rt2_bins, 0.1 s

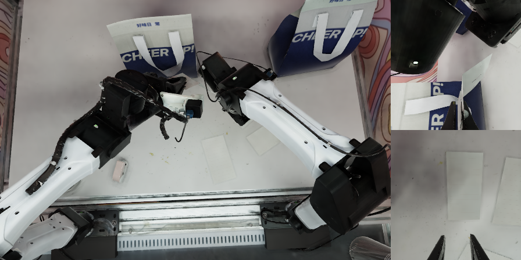R 306 -153 87, 13 -21 -97, -80 -60 3, 31. L 347 2 196, 58 -63 -51, -67 -2 -74, 8. Camera 128 -26 773, 17 0 -99, -4 -100 -1

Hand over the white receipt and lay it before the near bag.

0 129 126 125 127 127 128 169 125 137 119 156 125 118 255
